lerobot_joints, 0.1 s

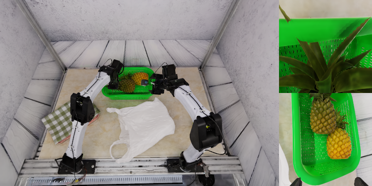R joints 16 96 81 -33 -22 -71, 423 -122 210, 51 53 -68, 83 -9 56, 71. L joints -24 138 130 -65 -14 -112, 510 128 93, 37 11 -92, 93 -1 37, 14. Camera -109 -49 923, 55 0 -83, -1 -100 0
{"right_j1.pos": 15.9, "right_j2.pos": 95.6, "right_j3.pos": 81.2, "right_j4.pos": -32.7, "right_j5.pos": -22.2, "right_j6.pos": -71.1, "right_grip.pos": 75, "left_j1.pos": -24.1, "left_j2.pos": 137.9, "left_j3.pos": 129.9, "left_j4.pos": -64.7, "left_j5.pos": -13.7, "left_j6.pos": -112.2, "left_grip.pos": 15}

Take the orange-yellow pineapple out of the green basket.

{"right_j1.pos": 15.9, "right_j2.pos": 95.6, "right_j3.pos": 81.2, "right_j4.pos": -32.7, "right_j5.pos": -22.2, "right_j6.pos": -71.1, "right_grip.pos": 76, "left_j1.pos": -25.2, "left_j2.pos": 131.0, "left_j3.pos": 120.6, "left_j4.pos": -57.7, "left_j5.pos": -16.9, "left_j6.pos": -110.0, "left_grip.pos": 0}
